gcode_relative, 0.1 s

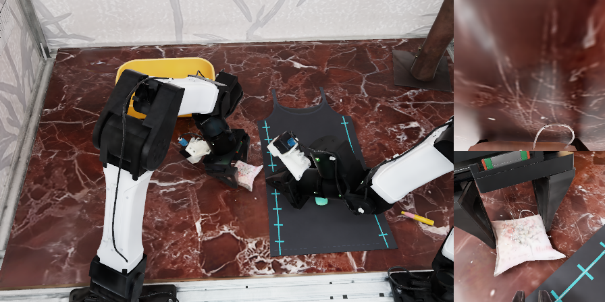R 250 -4 39, 49 67 -56, 77 -63 -7, 13. L 290 72 14, -15 -35 -92, 92 -40 0, 60. Camera -315 130 883, 61 -3 -79, -5 -100 0

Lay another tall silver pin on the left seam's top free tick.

T1 G91 G1 X0.5 Y-0.7 Z-3.9 A0.1 B-0.9 C0.7 S12.0
T2 G91 G1 X0.0 Y0.0 Z0.0 A0.0 B0.0 C0.0 S41.9
